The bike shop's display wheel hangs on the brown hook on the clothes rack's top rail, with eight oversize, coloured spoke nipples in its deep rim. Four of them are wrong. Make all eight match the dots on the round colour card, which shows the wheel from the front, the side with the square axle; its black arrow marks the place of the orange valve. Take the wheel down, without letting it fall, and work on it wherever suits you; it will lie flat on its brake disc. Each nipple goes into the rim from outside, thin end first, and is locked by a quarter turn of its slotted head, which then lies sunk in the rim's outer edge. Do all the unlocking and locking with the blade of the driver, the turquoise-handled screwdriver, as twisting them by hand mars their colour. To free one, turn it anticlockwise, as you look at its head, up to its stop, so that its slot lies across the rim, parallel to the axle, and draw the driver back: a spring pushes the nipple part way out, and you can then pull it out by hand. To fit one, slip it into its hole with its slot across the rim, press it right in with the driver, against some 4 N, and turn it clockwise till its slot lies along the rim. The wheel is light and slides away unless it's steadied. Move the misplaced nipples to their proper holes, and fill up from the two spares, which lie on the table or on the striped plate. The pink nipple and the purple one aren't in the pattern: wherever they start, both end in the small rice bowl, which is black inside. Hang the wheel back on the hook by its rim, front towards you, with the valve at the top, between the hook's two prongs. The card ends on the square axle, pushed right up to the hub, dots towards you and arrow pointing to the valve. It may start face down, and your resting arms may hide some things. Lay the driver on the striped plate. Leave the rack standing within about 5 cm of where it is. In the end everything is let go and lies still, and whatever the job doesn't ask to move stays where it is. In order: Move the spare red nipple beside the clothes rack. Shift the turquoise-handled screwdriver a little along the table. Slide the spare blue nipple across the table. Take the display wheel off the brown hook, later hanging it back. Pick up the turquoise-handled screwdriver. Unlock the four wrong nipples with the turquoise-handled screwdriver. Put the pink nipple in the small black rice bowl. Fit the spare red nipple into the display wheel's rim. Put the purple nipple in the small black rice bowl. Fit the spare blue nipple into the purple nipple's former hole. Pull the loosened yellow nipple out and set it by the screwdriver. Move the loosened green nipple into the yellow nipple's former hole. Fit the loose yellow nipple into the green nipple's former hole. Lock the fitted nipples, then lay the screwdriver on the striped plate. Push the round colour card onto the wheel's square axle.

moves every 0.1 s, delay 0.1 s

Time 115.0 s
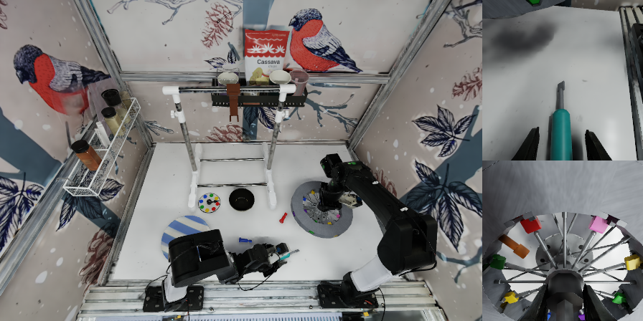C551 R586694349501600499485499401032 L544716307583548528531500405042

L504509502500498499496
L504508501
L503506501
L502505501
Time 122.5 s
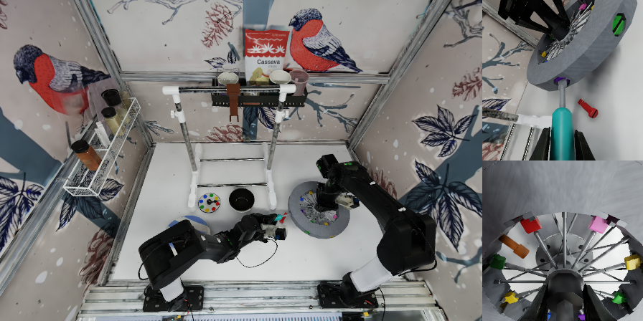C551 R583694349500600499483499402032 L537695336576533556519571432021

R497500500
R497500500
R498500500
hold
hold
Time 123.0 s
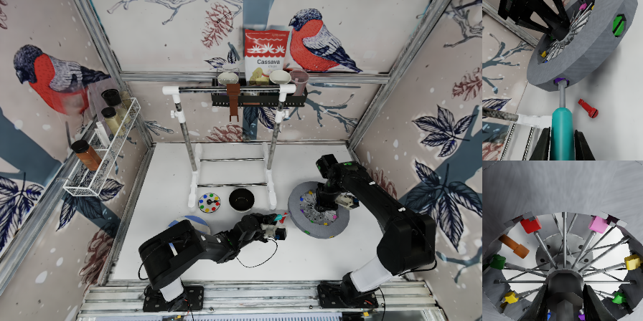C551 R583694349500600500482500402032 L537695337575533556519571432021

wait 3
L500501499492500498490
L500501499484500497490
L501500498477501496490
L501499497473502495490
L501499496471502495490
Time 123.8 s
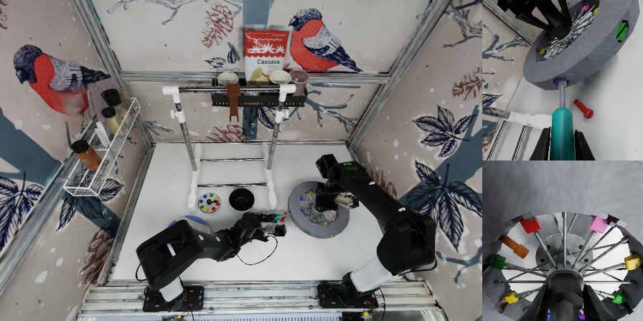C551 R583694349500600500482500402032 L537695337576539552523559422021

L502499495470502495490
L502499494469503495490
R499501498 L501499493469503495490
R499500498 L501499493469502494490
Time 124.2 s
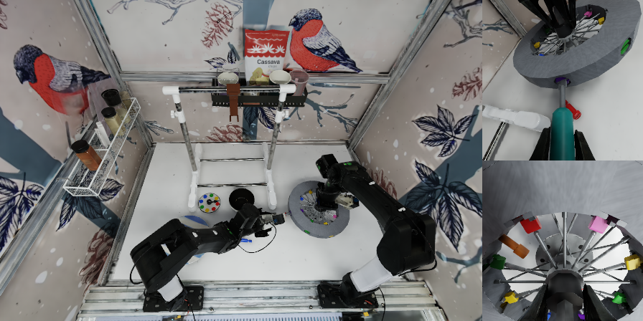C551 R583694349501600500482501402032 L537695338579547540526534410021

R499501498 L501499492469502494490
R499501498 L501498491469503494490
R499501498 L501498491469503494490
L502498492469503494490
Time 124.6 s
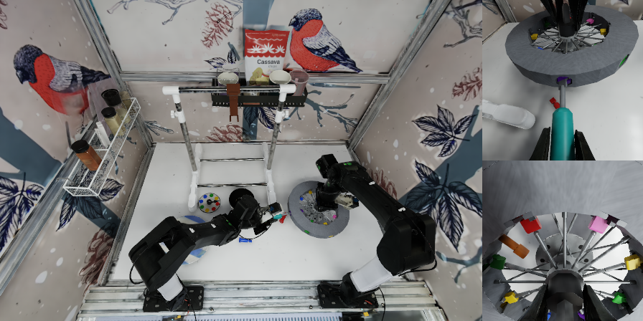C551 R582694349500600500482500402032 L536694338582551527528506404021

L503499492469504494490
L504499492469504494490
L503499492469504494490
L503498492469503494490
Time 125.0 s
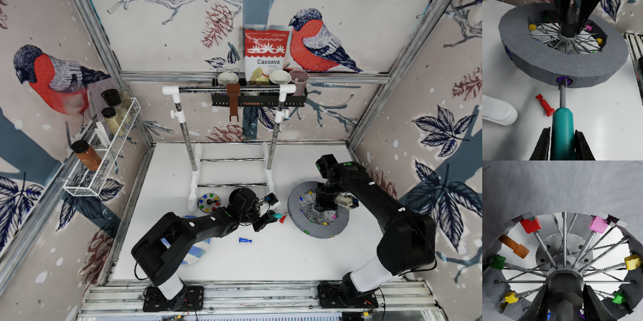C551 R582694349500600500482500402032 L536694338585551513527478406021

L503498493469503494490
L503497493469503494490
L502497493469503493490
L502497493469503493490
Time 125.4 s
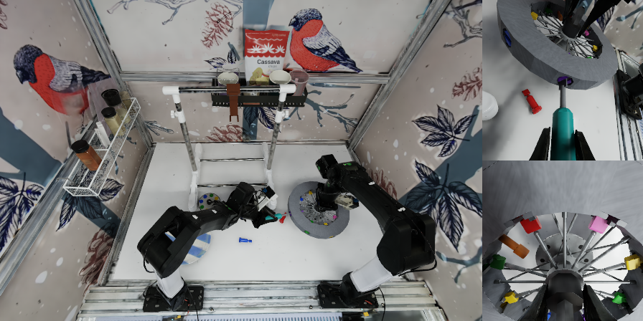C551 R583694349501600500482500402032 L537694338588547499526451417021

L502496493470503493490
L502496493470503493490
L502496494470503493490
R499499501 L500496494478503495490
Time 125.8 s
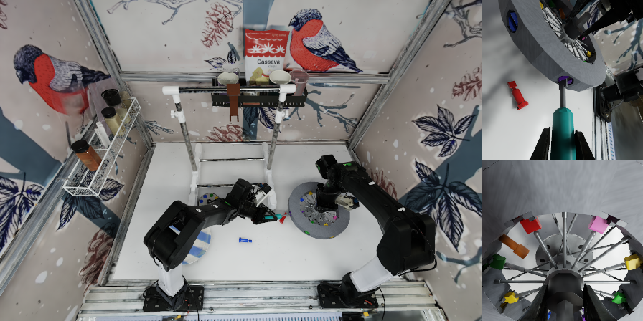C551 R583694348501600499482499402032 L536694337591539487522428434021

R499499502 L499496494487503497490
R498499502 L493496493495503499490
R498499502 L489496493500503499490
R499499502 L489497493501503499490
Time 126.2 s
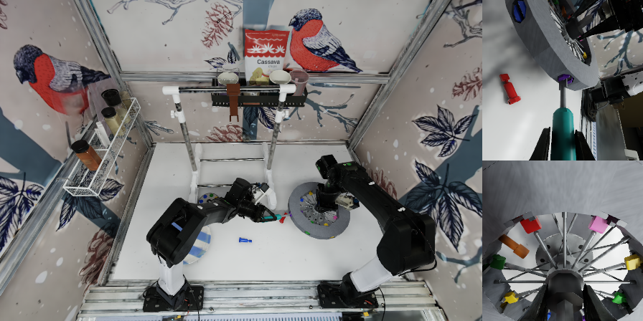C551 R583694348501600499482499402032 L535695337592536484521422442021

R499499502 L488496492502503500490
R500499502 L488493493504503499490
R501499502 L488491493504503499490
R501499502 L488490493505503498490
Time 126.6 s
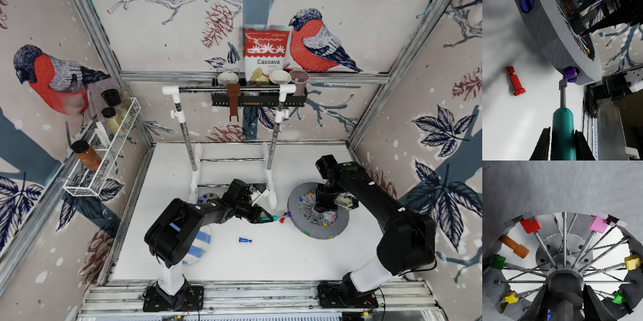C551 R582694348499600498482498402032 L532696336591538484522422441021

R502499503 L492490494504503498490
R503499503 L492491493504503498490
R503499503 L491491493504503499490
R503499503 L491492493503503499490
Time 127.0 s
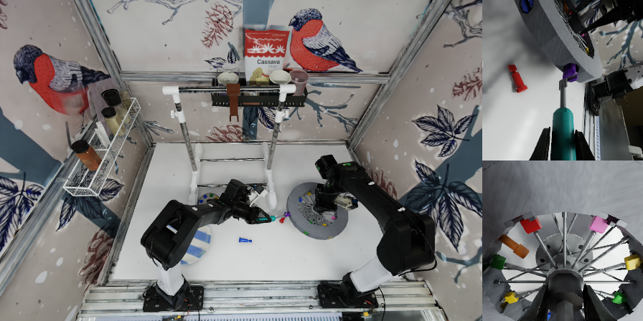C551 R581694348498600498483498402032 L530696336591539485522424439021

R503499502 L493492494502503499490
R503499502 L495493494502503498490
R503499502 L496494494501503498490
R503499502 L496493495501503498490
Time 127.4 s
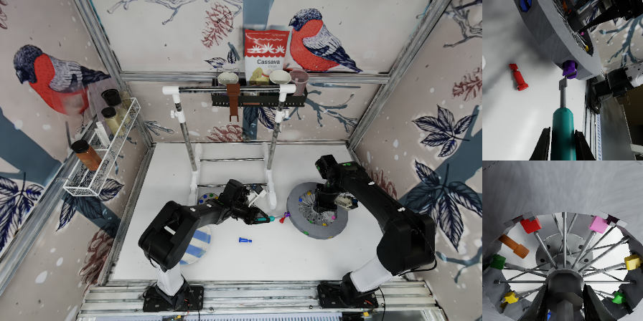C551 R581694348499600499483498402032 L529695335591539485522425438021

R503499501 L496492495501502498490
R502500500 L497492495501502498490
L499494495
L500498497
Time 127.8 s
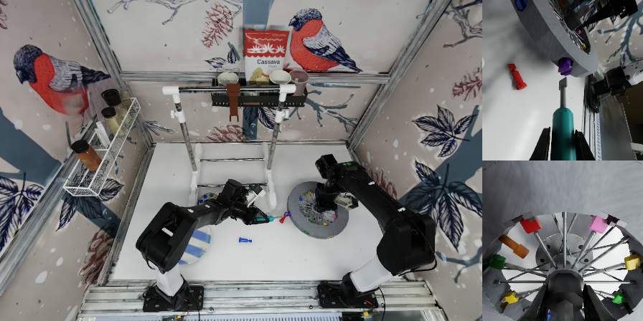C551 R582694349500600499483499402032 L528693335591538485520426436021

L500501498
hold
hold
hold
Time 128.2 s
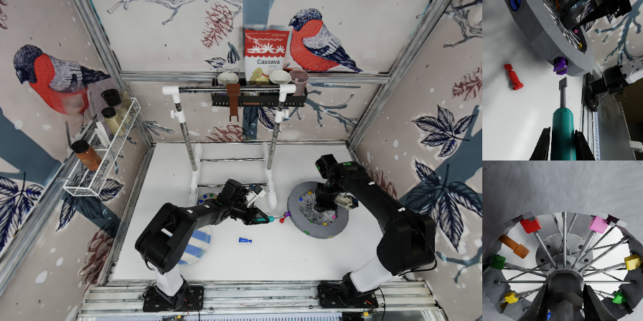C551 R582694349500600499483499402032 L528693334591537484519425436021

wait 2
R505500500 L497501500503500501490
R509500501 L493501499507500502490
R511500502499492499490 L495501499515500504490
R513500502500484499490 L497499502522500505490
R508500501500478499490 L501499504528499506490
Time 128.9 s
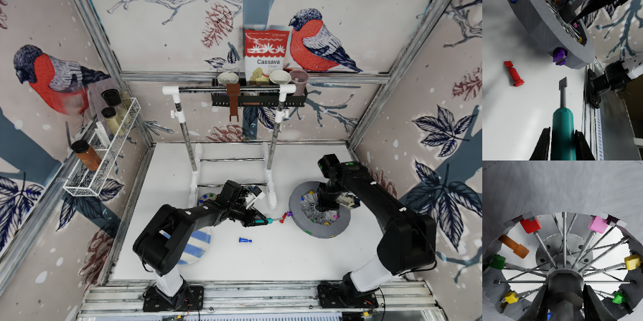C551 R585694349500600500486500401032 L527693333591540486520432430021

R504500500499476499490 L502502506530498507490
R501500500499464499490 L504504505530498508490
R500500499499452499490 L504502509531498507490
R500500499500443499490 L504499511533498506490
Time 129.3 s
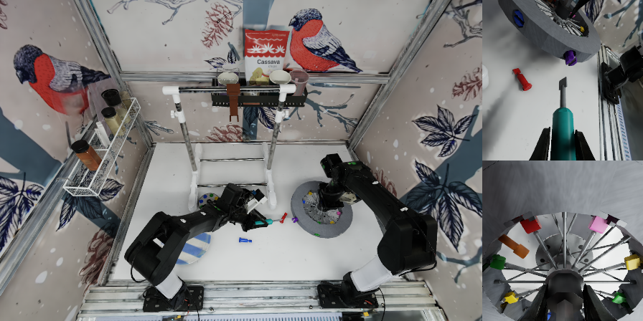C551 R586694350501600500515500401032 L527694332587548496522452415021

R500500499499438499490 L504498512533498506490
R500500499499436499490 L505497512534497506490
R500500499499435499490 L505495513534497506490
R500500499499435499490 L504494514534497505490
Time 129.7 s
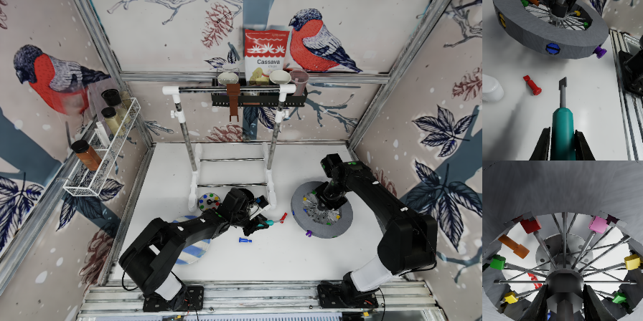C551 R585694350502600501567500426032 L528695331584553508523479405021

R500500499499435499490 L504493515534497505490
R500500500500446499490 L504492515535496504490
R500500500499456499490 L505491515535496504490
R499500500499472500490 L505489515535496504490
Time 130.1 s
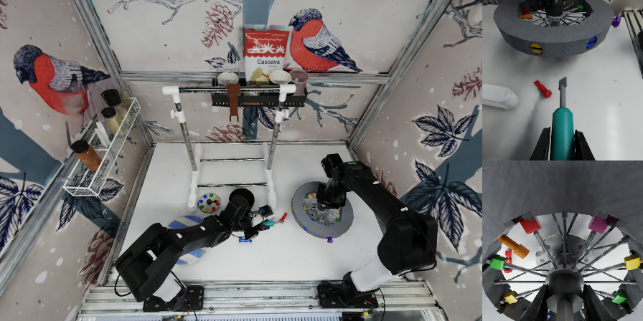C551 R585694350502600503596499471032 L529697330581555522521507403021

R499500500499483500490 L505486517535496503490
R499500500499491500490 L505485516535496503490
R499500500499495500490 L505485516535496503490
R499500500499497501490 L505484515535496502490
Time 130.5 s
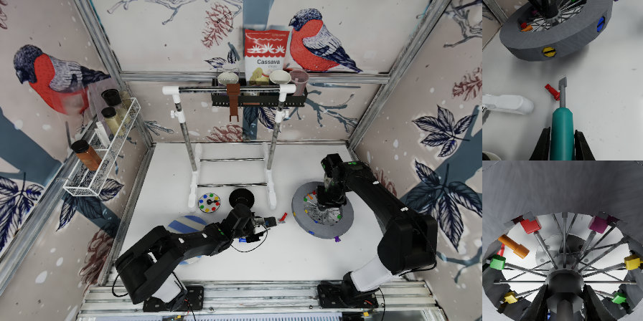C551 R585694350502600503599498483032 L530697331578552535518535408021

L505483515535496502490
L506485515532496502490
L508487516530495502490
R498502500 L510489516522495501490
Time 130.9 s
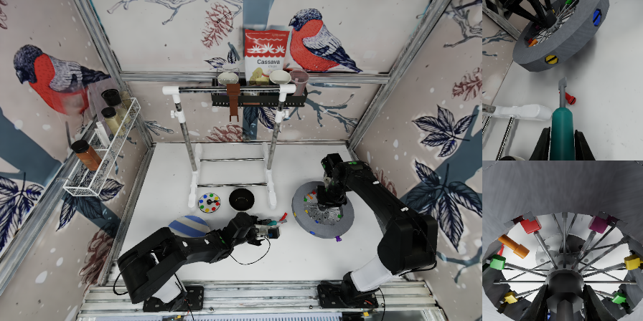C551 R585694350502600503599498486032 L532696331577543547514561422021

R498502499 L510489514516495499490
R499502500 L510489514511495498490
L511487513508495497490
L512487512507496496490
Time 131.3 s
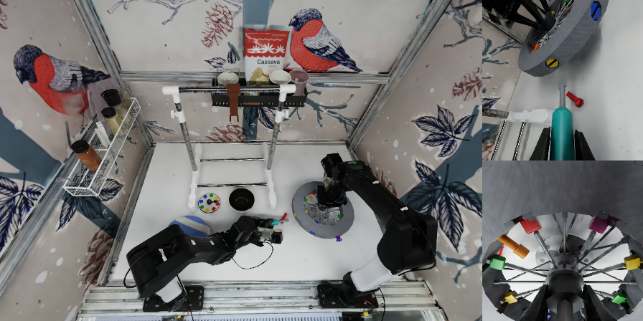C551 R585694350502600503599498485032 L533697332576541551512568428021

L514486512506496496490
L512487511505496496490
L510488511504496496490
L507488510504496496490
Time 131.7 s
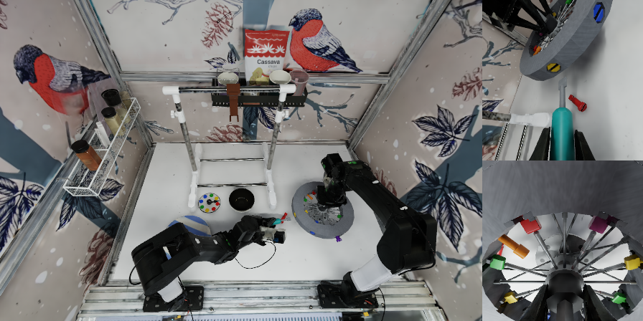C551 R585694350502600502599498485032 L536696333576540552512569429021

L506489509503496496490
L506489509503496496490
L506489509503496496490
L505490507503497496490
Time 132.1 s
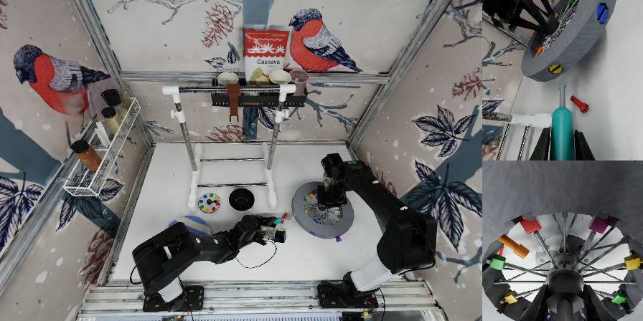C551 R585694350502600502599498485032 L536695334575538553514570430021

L503493504502498497490
L501497502
hold
hold
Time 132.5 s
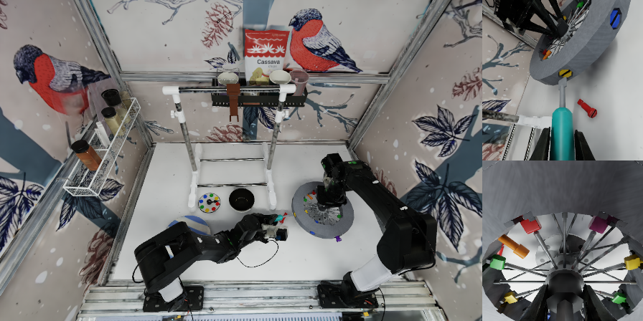C551 R585694350502600502599498485032 L537694336575535556517572432021

hold
hold
L500503500
L500505500
L500504500
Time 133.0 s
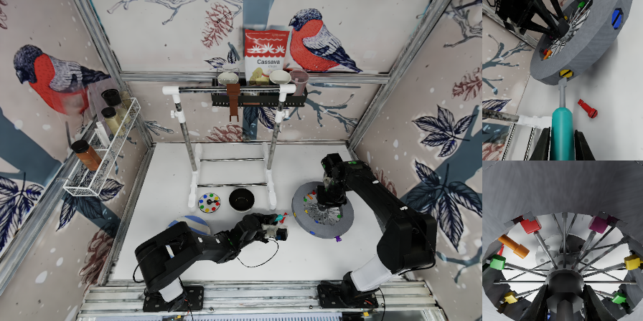C551 R585694350502600502599498485032 L537694336575535556517571432021

L500502500
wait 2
R496500499500501500490
R493500499500502500490
R494500499
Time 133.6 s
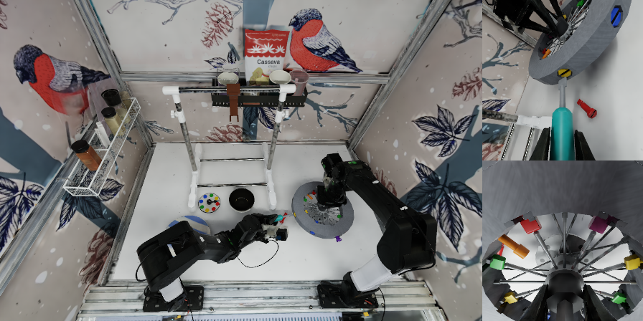C551 R585694350502600502599498485032 L537694336575535556517571432021

R492500498
R491500498
R490500498
R490500498
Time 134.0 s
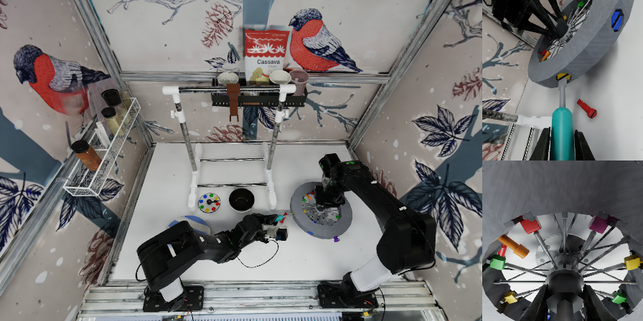C551 R582694350502600502599499484032 L537694336575535556517571432021

R493500498
R496500499
R498500499
hold
